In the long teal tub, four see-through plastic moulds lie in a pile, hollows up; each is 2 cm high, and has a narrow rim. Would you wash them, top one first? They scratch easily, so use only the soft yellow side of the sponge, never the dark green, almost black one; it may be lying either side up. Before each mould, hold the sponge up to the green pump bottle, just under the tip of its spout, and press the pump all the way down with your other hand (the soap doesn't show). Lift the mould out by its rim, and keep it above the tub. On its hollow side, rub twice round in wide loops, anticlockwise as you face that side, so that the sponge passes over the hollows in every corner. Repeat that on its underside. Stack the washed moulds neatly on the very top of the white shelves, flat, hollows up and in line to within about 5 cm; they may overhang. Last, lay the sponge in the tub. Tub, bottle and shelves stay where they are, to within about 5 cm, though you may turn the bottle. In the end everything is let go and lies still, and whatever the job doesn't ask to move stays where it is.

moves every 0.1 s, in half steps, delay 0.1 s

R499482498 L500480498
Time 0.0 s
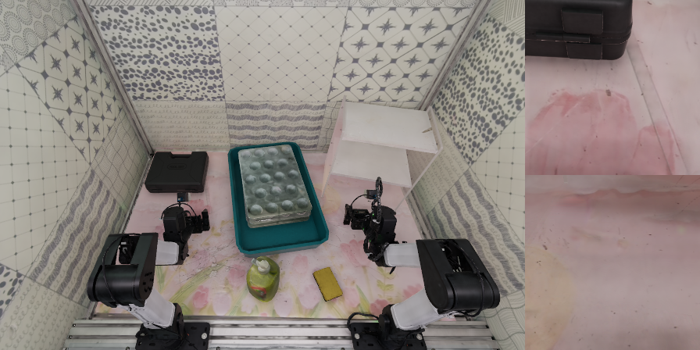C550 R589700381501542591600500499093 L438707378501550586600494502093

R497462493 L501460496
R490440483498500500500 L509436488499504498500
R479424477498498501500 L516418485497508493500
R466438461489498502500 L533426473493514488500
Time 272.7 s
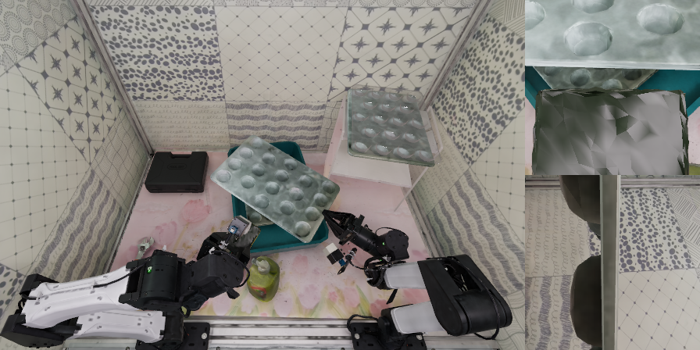C550 R546664352417483553514401490004 L488646322537550578584517449051

R500510500494500501497
R500504498
R500504498
R500504498
R500504500
hold
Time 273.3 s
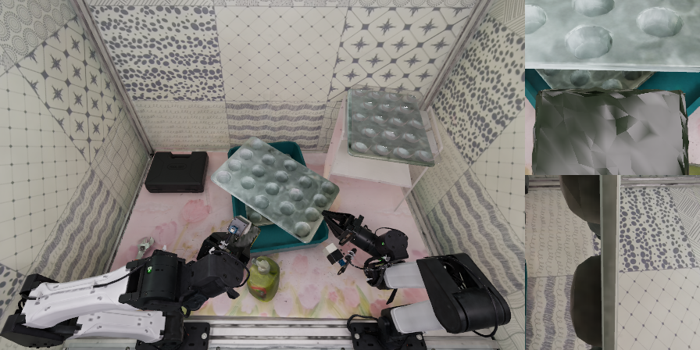C550 R546665353417484554514401491004 L488646322537550578584517449051

hold
hold
hold
hold
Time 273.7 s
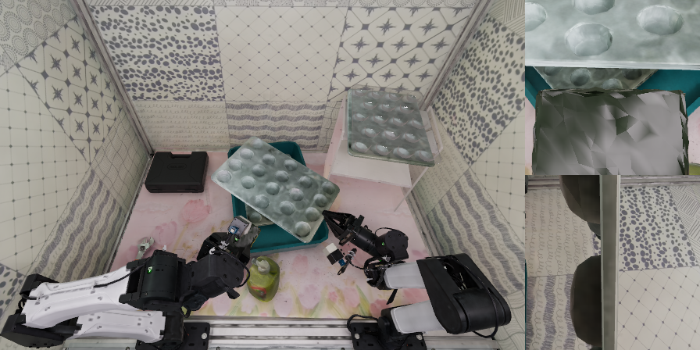C550 R546665353417484554514401491004 L488646322537550578584517449051

R500504500
R500504500
R498486500500500500497 L498502501495510505500
R494466501502502499497 L494504501491520510500
R489444495506504499497 L491506504490528514500
R483430494508506500497 L489504502490534516500
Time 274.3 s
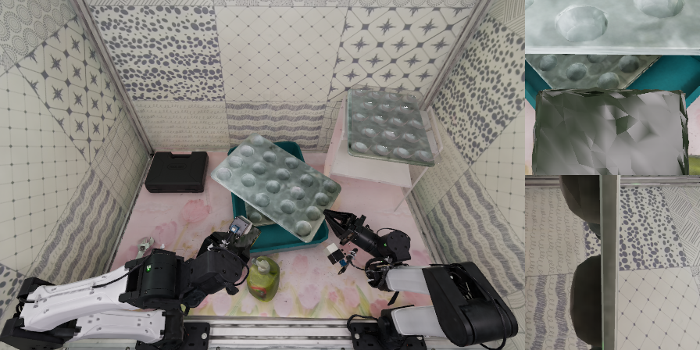C550 R546661351418481554515402488004 L488647322539554575582518445051

R484444498504508499497 L494502499490534514500
R488450499502514499497 L499504496490536514500
R492452500500520498497 L499502496491538512500
R495448497502522499497 L497498495493536511500
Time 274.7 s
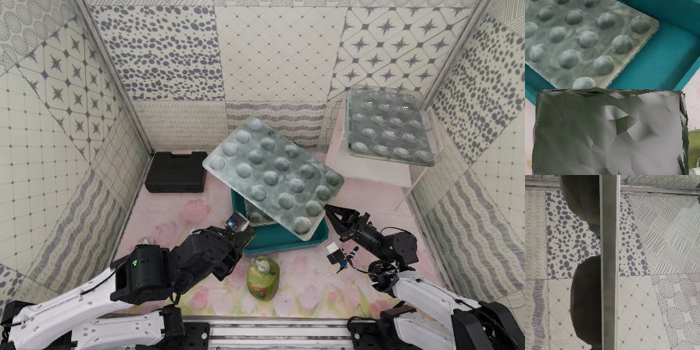C550 R543647346419473553517404478004 L484649323542561567573520435051

R503438497504526499497 L495496495494538509500
R513438499504530499497 L497494495492542508500
R515450506500530498497 L497490497494538507500
R528448513499536498497 L499490496494544507500
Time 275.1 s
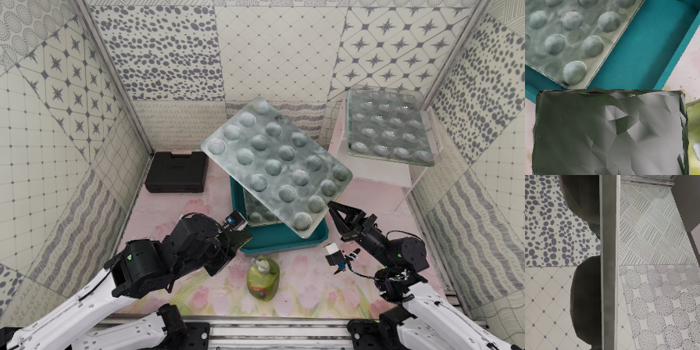C550 R544635341426466557519407468004 L481652325545568558564521426051

R536448521495540497497 L499494494492550506500
R534462522493534496497 L501494496495542505500
R542460530489538495497 L504496493495546503500
R548462540485540494497 L504496491495550503500
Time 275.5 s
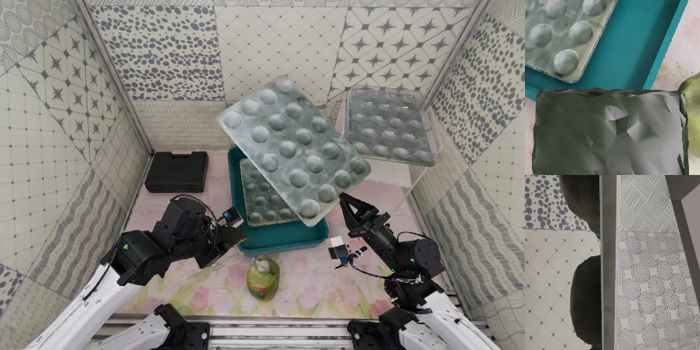C550 R549625341437462568516408464004 L478655327548574547551520417051

R538472538485534494497 L503490495498540500500
R545472544485536494497 L505492495498544500500
R552474549482538496497 L506498493496548501500
R547476544485532494497 L503494495498540500500
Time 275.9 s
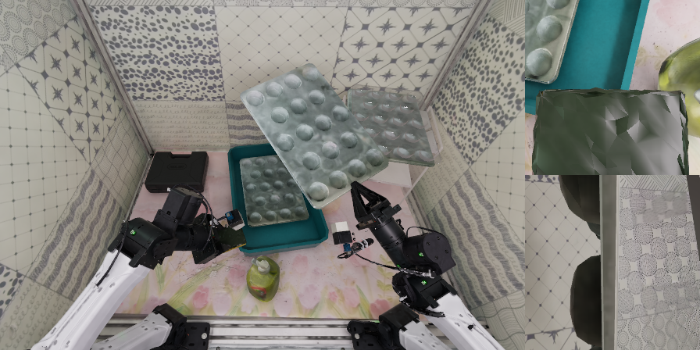C550 R555619345449466579510406467004 L477658328551579534536516408051

R552474549482534496497 L506494493499544498500
R555476554481536495497 L507498489497546497500
R544480547482530496497 L506494493497538495500
R550478549482532498497 L506500491495540495500
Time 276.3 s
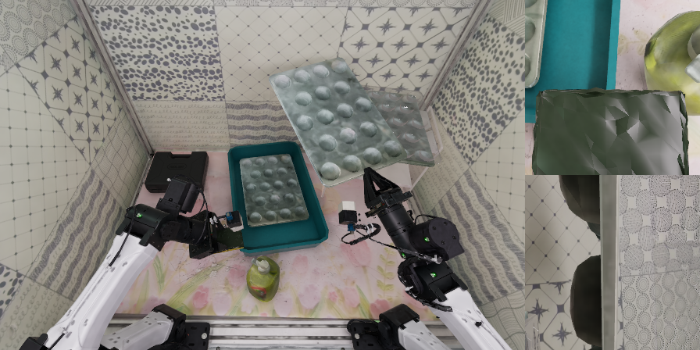C550 R563614353465472589505404472004 L476661328553582521519513403051

R556478550482534498497 L504500491495542495500
R550478543484530498497 L506496493497536495500
R555476544484532500497 L506500491495536495500
R559480547481534502497 L507502487494538492500
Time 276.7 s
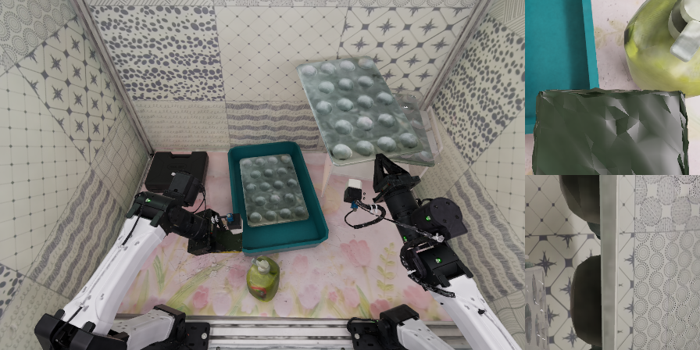C550 R571611360481480596501402480004 L476665329553584509503509400051

R549480536485528501497 L506496491496530491500
R555480538485532503497 L507502489494532490500
R561486539483534502497 L507506489492536490500
R569490545483538502497 L505514489490536491500
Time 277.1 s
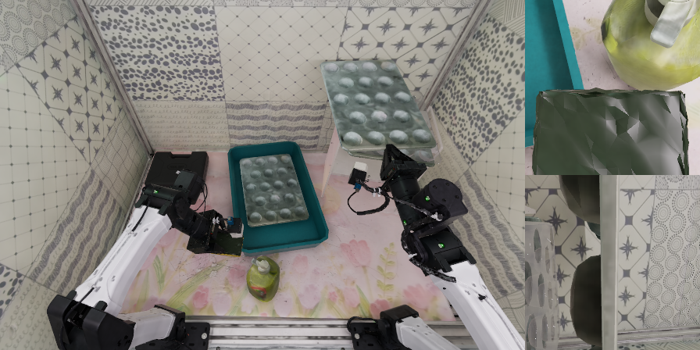C550 R579609367497488599499401488004 L476668328553585498488506401051

R570498543483538502497 L505518489490536491500
R556518532485530503497 L506520485492530490500
R544530523489524502497 L506526483492524490500
R526534512494514501497 L506518483492516490500
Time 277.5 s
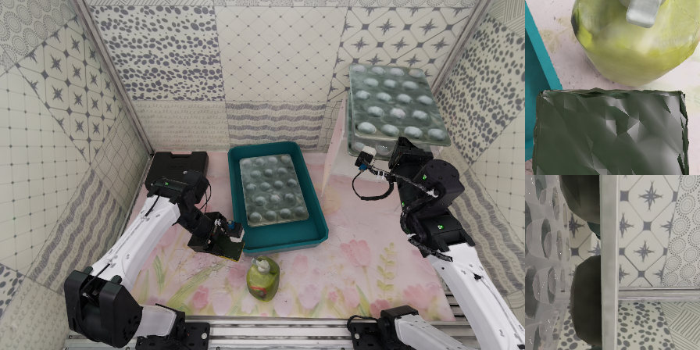C550 R589611373516496599498400496004 L476673328551585487472502404051

R513538507496508501497 L505508487492508490500
R504536507 L508494494495504488500
R501524504 L508492494495502488500
R500504500508498502497 L506492493494500490500
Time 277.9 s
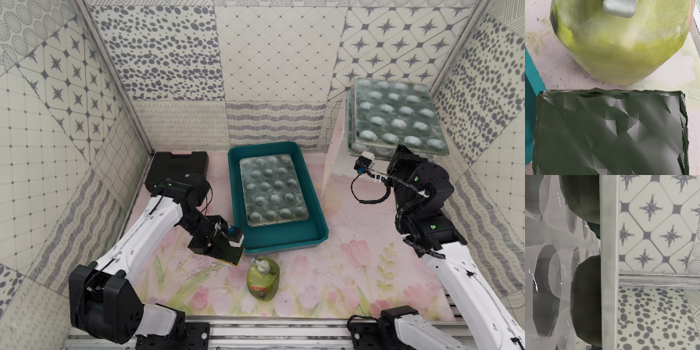C550 R592619375522502598498400502004 L476676327550585484468501405051

R500498498508498500497 L506492493494500490500
R498500500508498500497 L506494491494500492500
R498498500506498499497 L504496491495500495500
R498500501 L502496492
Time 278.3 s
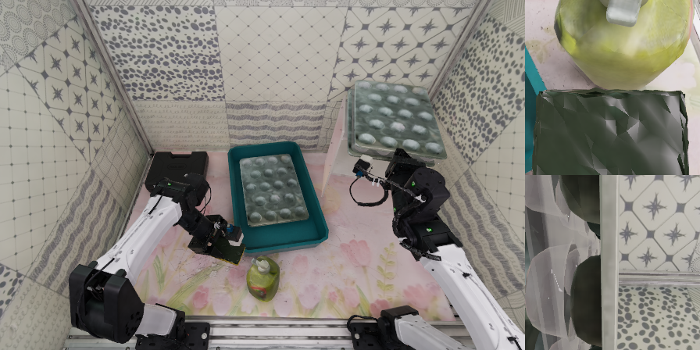C550 R592622374522500598499400501004 L477675327553583483467502405051

R498504501 L499498494
L499500496
hold
R498500501498498500519
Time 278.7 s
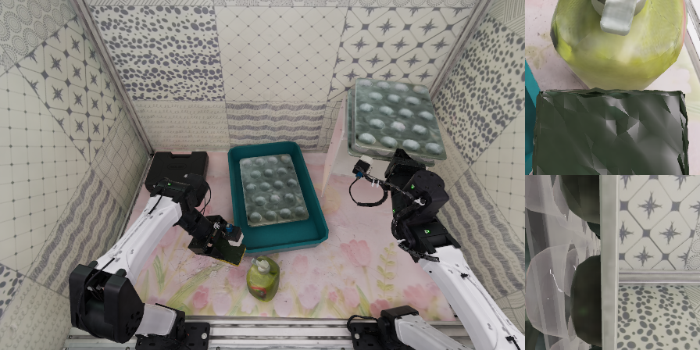C550 R592622374522498598499400498004 L477675327554582482467500405051

R498498501498498500519
R498494501498498500530
R498490501498498500517
R498492501498498500508
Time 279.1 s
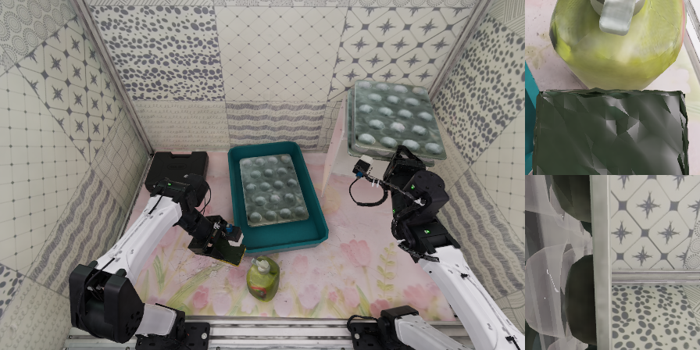C550 R592621374522497597499400497032 L477675326554582482467500405051

R497502505494498499500
R497504505494498499500
R497504505494498499500
R497504505494498499500
R497504505494498499500
R497504505494498499500
R497504505494498499500
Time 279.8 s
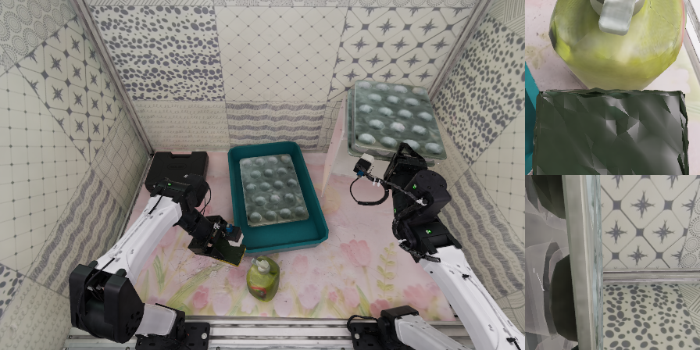C550 R592620374522497597499400497036 L477675326554582481467500405051

R497506503
R500506502
R500504500
hold
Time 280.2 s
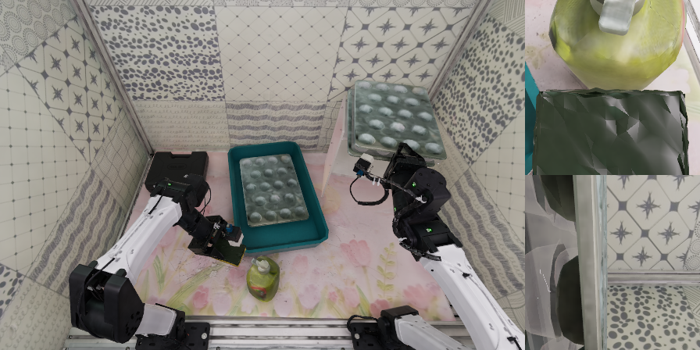C550 R592620374522499598499400499036 L477675326554582481467500405051

hold
R498506500
R499512498
R497514493
R496518489
R494522480
R494524474
R491526467
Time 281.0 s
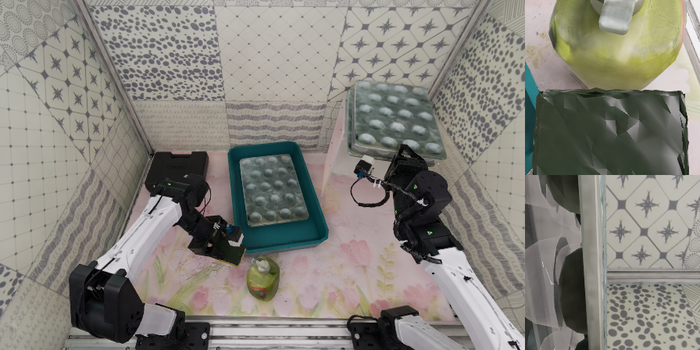C550 R592621373522498598499400498036 L477675326554582482468500405051

R490526463
R490524448
R490522438
R472530434497496497500
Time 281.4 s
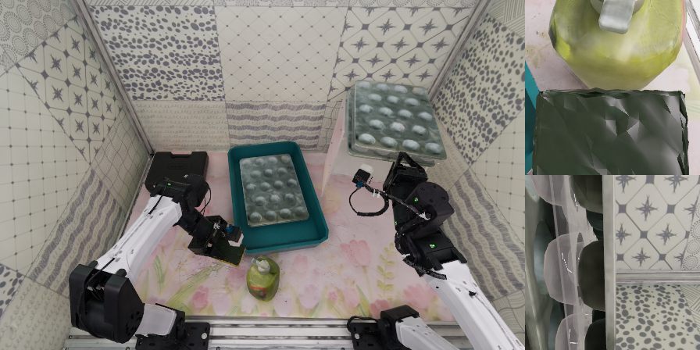C550 R589622366519497598500400497036 L477675326554582482468500405051

R459538437493490496500
R460542453489490495500
R453550464487486493500
R446554469485482492500
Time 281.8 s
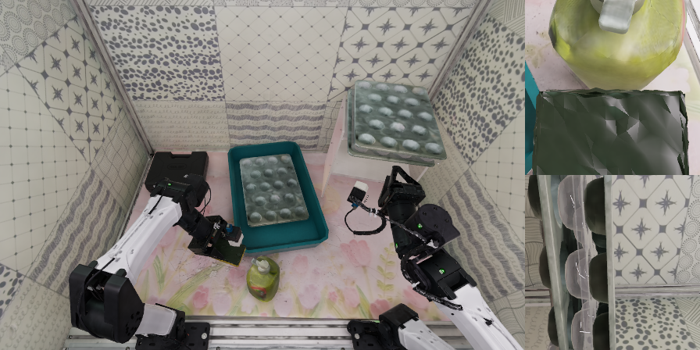C550 R582623356510496599501400496036 L477675326554582482468500405051

R442560474486480490500
R440560474486478490500
R439558473487476493500
R442552474489476493500
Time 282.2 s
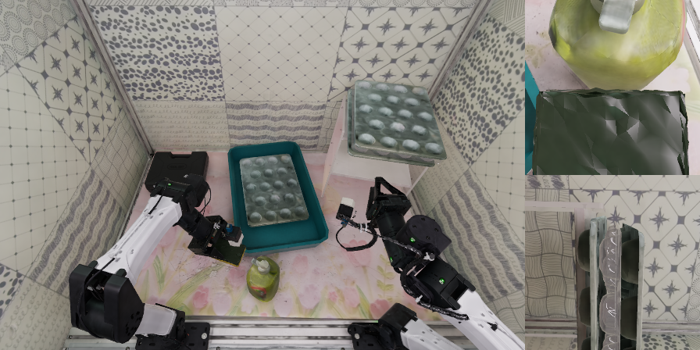C550 R571629351496502600498400502036 L477675326554582482468500405051

R441552472489476493469
R437554469489474495469
R441550472491476496486
R441552470489476495500
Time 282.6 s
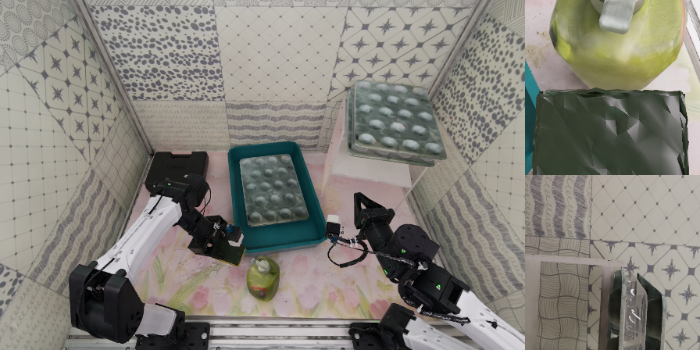C550 R560634346479507598494400506002 L477675327554582482468500405051

R440552467489474495500
R440550465491474496500
R436556464489474495500
R433558462489472493500
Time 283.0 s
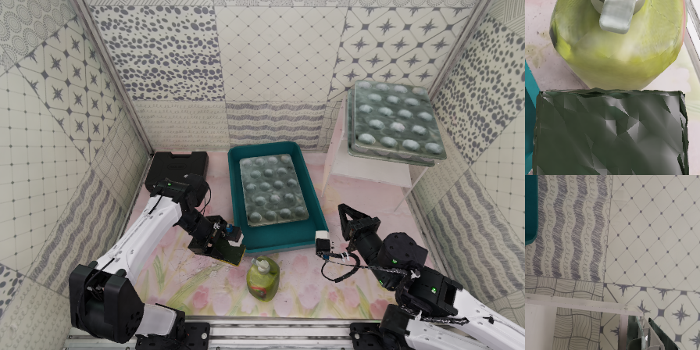C550 R550640341465511593491401509002 L477675327554582482468500405051

R432556459489472493500
R430556457489472493500
R429554454489472495500
R431552455490472498500
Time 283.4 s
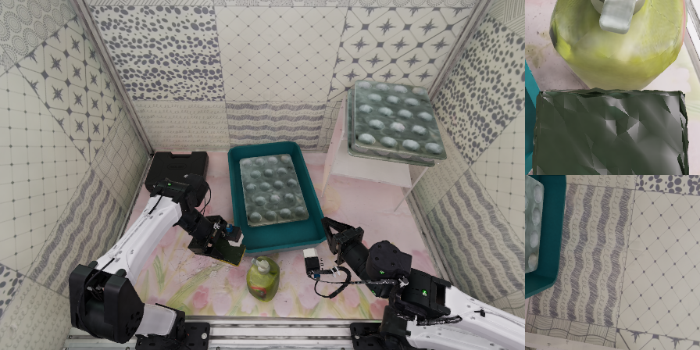C550 R539646334451517585486402512002 L477675327554582482468500405051

R431550451490472498500
R432546449490472500500
R432538449491472502500
R436536450491474504500
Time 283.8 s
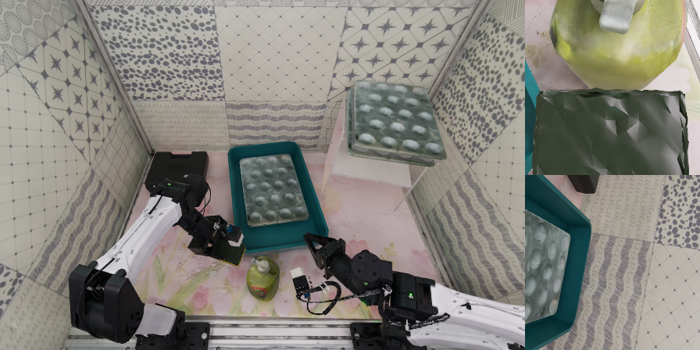C550 R529653327439525576479403515002 L477675327554582482468500405051

R444534452491476504500
R451528456493480504500
R461524464495482505500
R468518470495486505500
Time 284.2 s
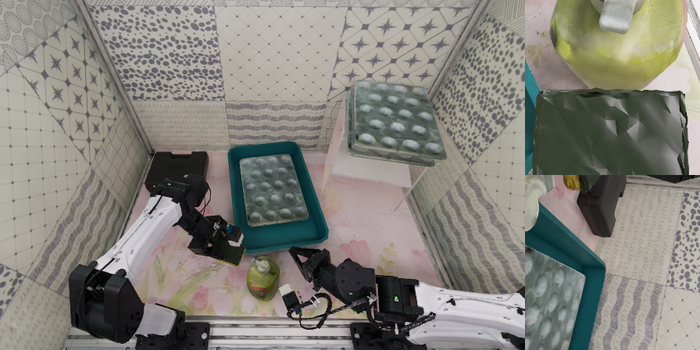C550 R520659320431530566475405517002 L477675327554582482468500405051

R475516474497488505500
R477514476497490503500
R480512479497490503500
R482514479497492503500
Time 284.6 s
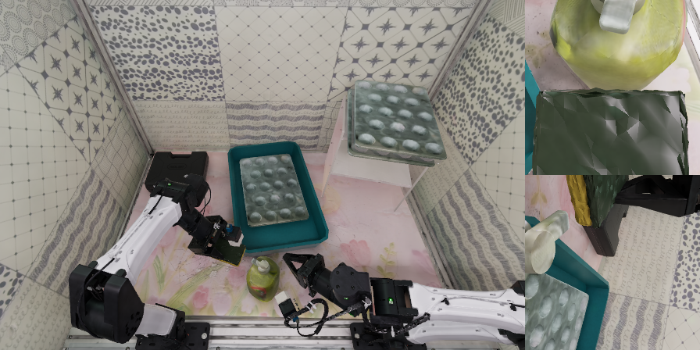C550 R516661317428531562474405517002 L477675327554582482468500405051

R482512479497492503500
R482512479497492503500
R486512482497492503500
R491508488497494503500
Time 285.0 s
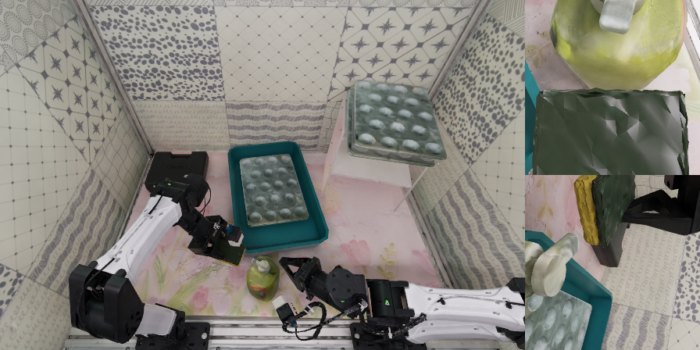C550 R514662315426532559473405517002 L477675327554582482468500405051

R494506490499496504500
R496506493
R496506493
R496506493
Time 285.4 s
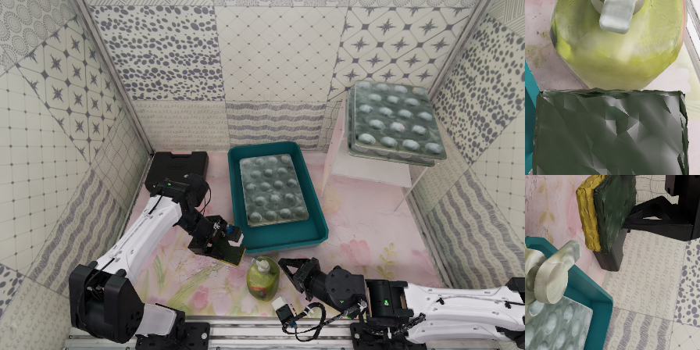C550 R513662314425532558473405517002 L477675327554582482468500405051

R497506493
R499504496
hold
hold
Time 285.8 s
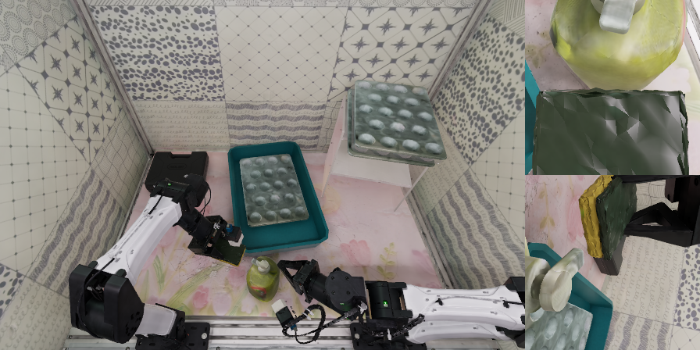C550 R513663313424531557474405517002 L477675327554582482468500405051

hold
hold
hold
R491502504 L504510499
R479502509 L509520496
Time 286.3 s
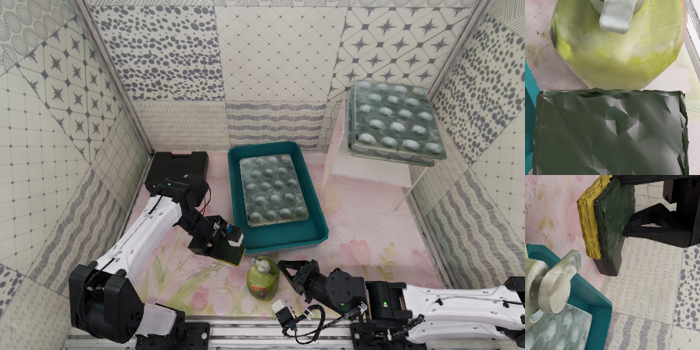C550 R513663313424531557474405517002 L477675327554582482468500405051

R466502515 L517532496
R457494519 L523536497
R454486522501500506500 L531530497
R452478521502500511500 L535520498
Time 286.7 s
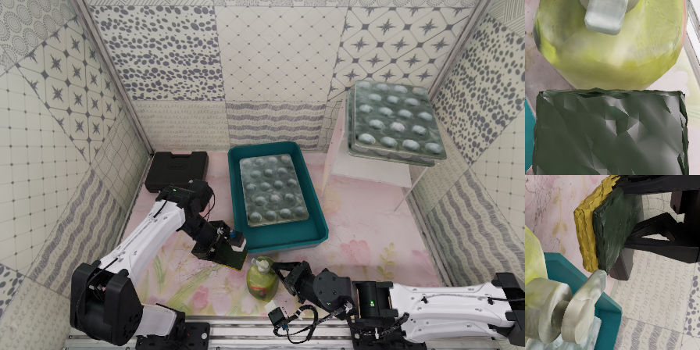C550 R508668314426535557469407518002 L479680325553582480467498406051

R454478520504500511500 L539508499
R459482519504500511500 L537502499
R470490515504500509500 L526500502
R478496513504500509500 L514500503
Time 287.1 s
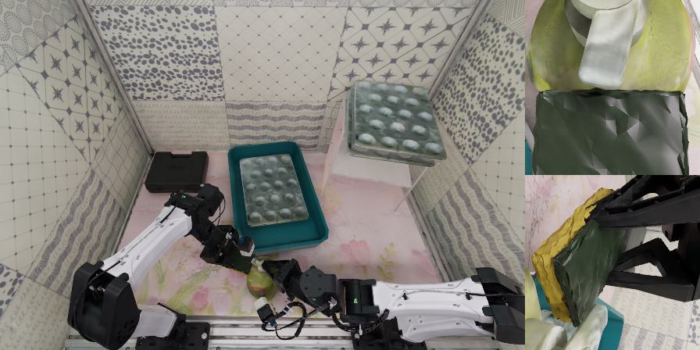C550 R503671316425535557470406519002 L484682323554582481466500406051

R485510511504500509500 L505500505
R491528510503500505500 L503500503
R496540509
R496534509
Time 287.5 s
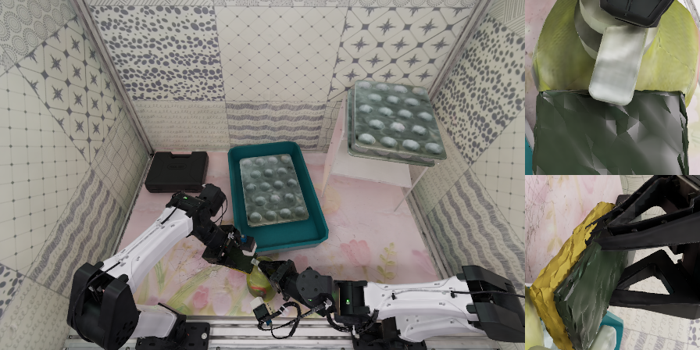C550 R500673317424531557475405518002 L485682323554582482468500405051

R500542508
R503550507500498492500
R505556505499498487500
R507562504500498484500
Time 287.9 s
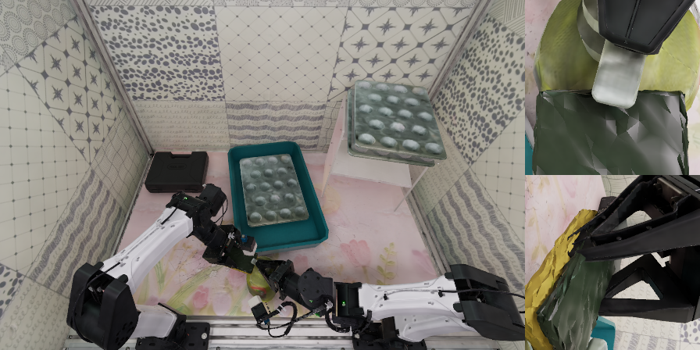C550 R499673317422525558482403517002 L485682323554582482468500405051

R507564504498498481500
R509566504498498481500
R510564502499498479500
R510562502497498479500 L498500501
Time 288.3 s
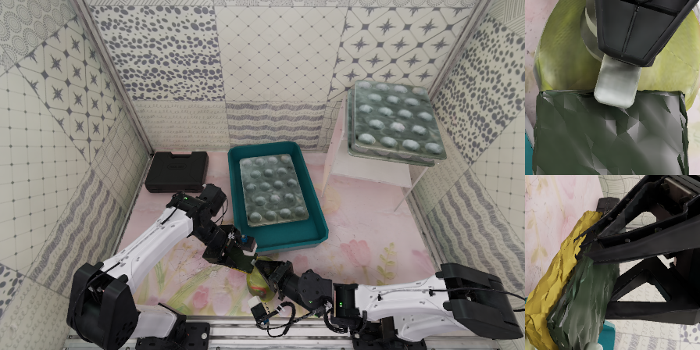C550 R498675318422523558484403517002 L485682324554582482468500405051

R512562503497498477500 L495500503
R512560501497498477500 L495500503
R512560501497498477500
R512560501498498475500
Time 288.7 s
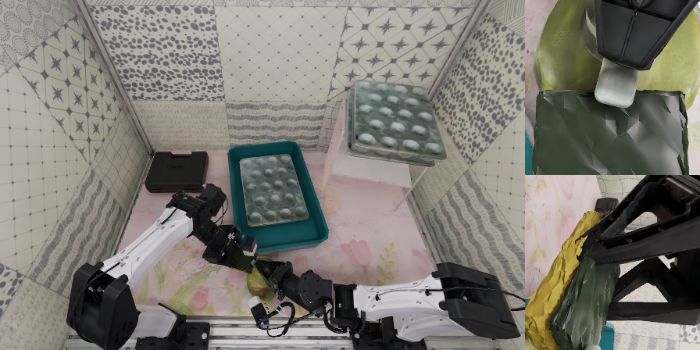C550 R498676318421522558485402516002 L485682324554583482468500405051

R512560501496498474500
R512560501496498474500
R512560501496498474500
R512558501495500476500
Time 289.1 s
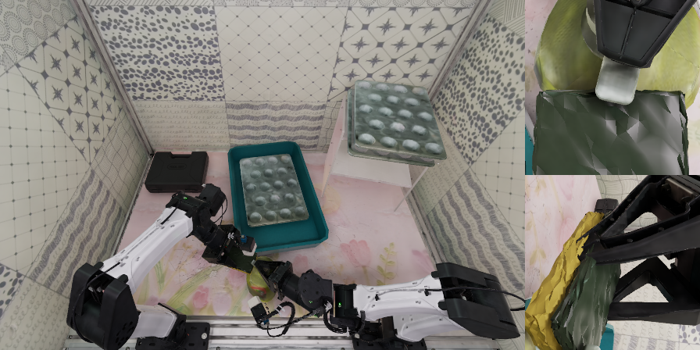C550 R498676318421522557485402516002 L485682324554583483468501405051

R513558499495500476500
R515558499495500476500
R515558499495500476500
R515558499495500476500 L498498500
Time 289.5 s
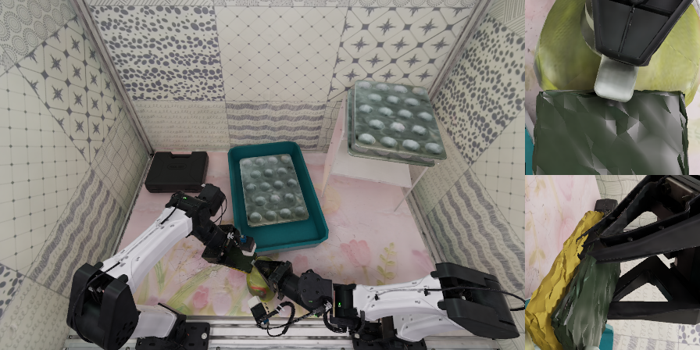C550 R498676318421521557485402516002 L485682324554583482468501405051

R515558499495500476500 L493498503
R515544499495500476500 L491498504
R515528499495500476500 L488498505
R515504499495500476500 L488498507
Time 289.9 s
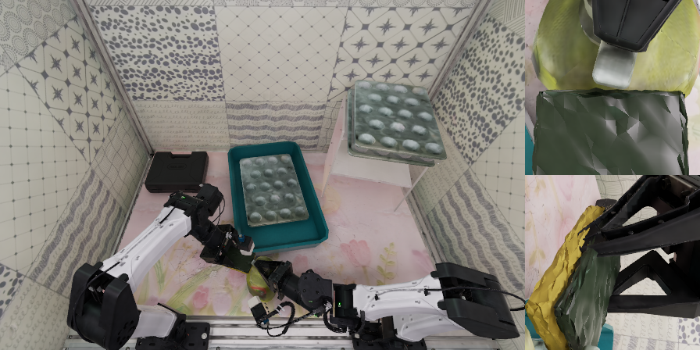C550 R498676318421522557484402516002 L483682324554583482468500405051

R512480501497500477500 L488498507
R515452499498500483500 L486496509
R515432495499502487500 L483494510
R534442502495506488500 L474486516502498499500
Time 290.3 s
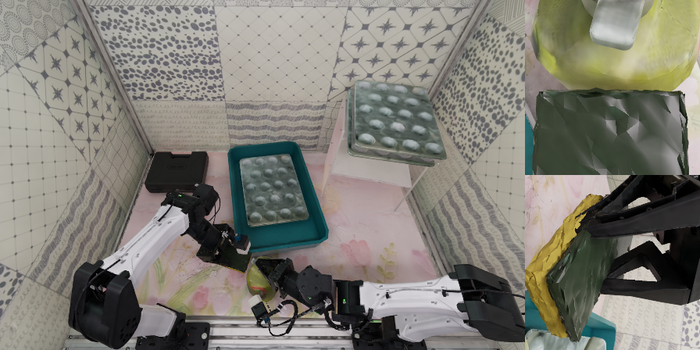C550 R499672318423529557477404517002 L480683325553583482469499405051

R546440513493510494500 L464478520504492499500
R552448543486518497500 L468464515511480498500
R548456567482526496500 L476452507513470499500
R530462556484522498500 L488456499513476499500
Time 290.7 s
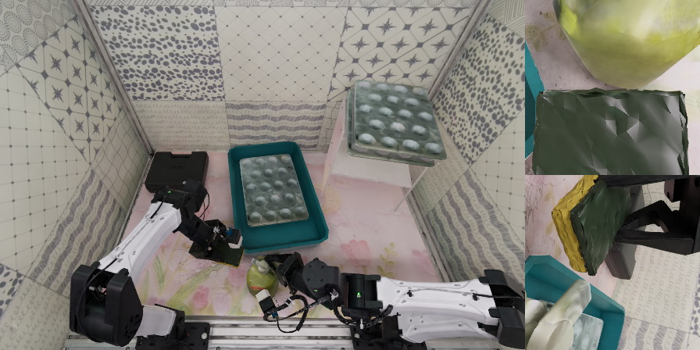C550 R506668321428537559471407523002 L475681328555583487475501403051

R522472555484520500500 L495456495511468498500
R520484562480522499500 L497458493508460500500
R515482551483518502500 L499470496506466501500
R514478555485520505539 L501468494508462500500
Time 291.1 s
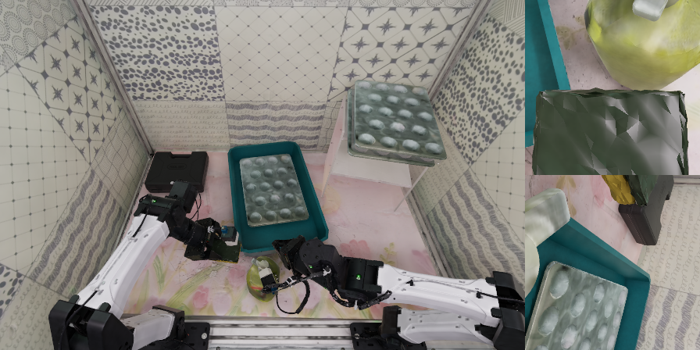C550 R511669332439547564469412536002 L474673326558582501490508401051

R513478557485520505539 L506468493509458498500
R513484567485522505521 L506462491512452495500
R516488572485524503500 L505452495514446491500
R513494565485522503500 L504452501515444489500
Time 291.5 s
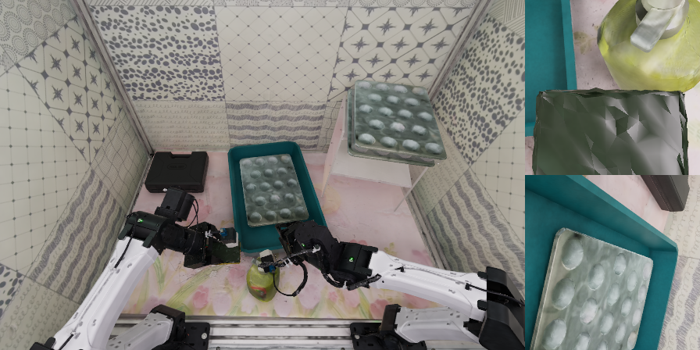C550 R514672341449555566471417547040 L475667322559580514507513401051

R510494564487520503500 L504454507513442489500
R508500563487522501500 L503454515513440487500
R507504565488522499500 L501450523516438483500
R503512566486524497500 L498446533519436482500
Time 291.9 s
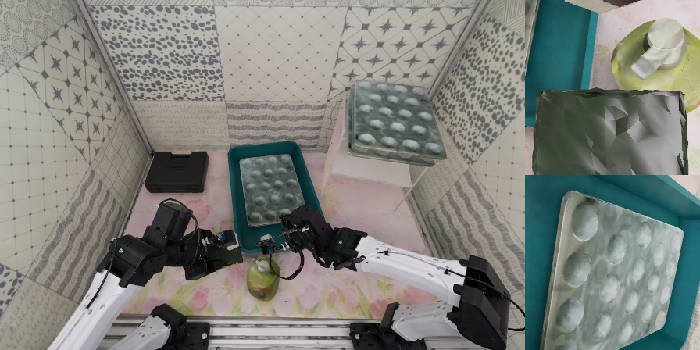C550 R517678351459564565473423559040 L477660317558575531528517405051

R502518568485526494500 L497440538521434480500
R498526567485530492500 L497436549522434478500
R501532564486532490500 L493426554526432475500
R502514546493524496500 L492430552526442475500
